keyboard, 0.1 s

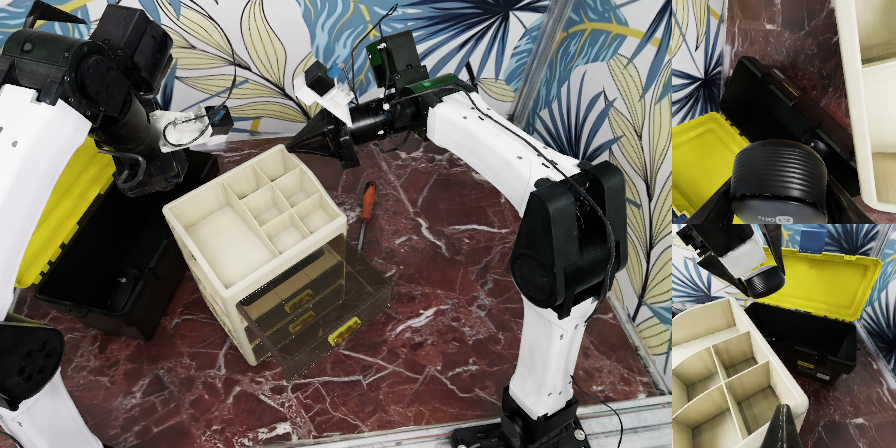R -61 477 507, -94 32 -10, -11 -2 99, 0. L -246 460 451, -9 90 43, 36 43 -83, 59. Camera 774, 0 80 60, 100 0 0

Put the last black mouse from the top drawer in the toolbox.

L> a17 f17 w13 k1 q6 l1 x40
